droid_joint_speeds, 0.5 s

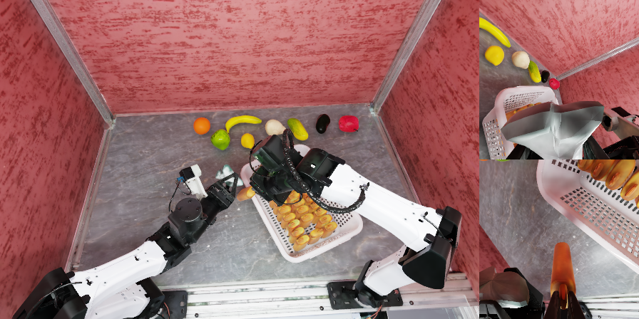R joints 50 89 87 -58 -1 88, 246 -9 220, 31 40 -87, -53 -68 -50, 5. L joints -46 63 24 34 -12 -63, 277 63 224, 82 -56 -8, -21 -44 87, 41. Camera -107 44 890, 56 -1 -83, -5 -100 -2

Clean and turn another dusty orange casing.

[0.00, 0.01, 0.01, 0.00, 0.00, 0.00, 1.00, 0.00, 0.00, 0.00, 0.00, 0.00, 0.00, 0.67]
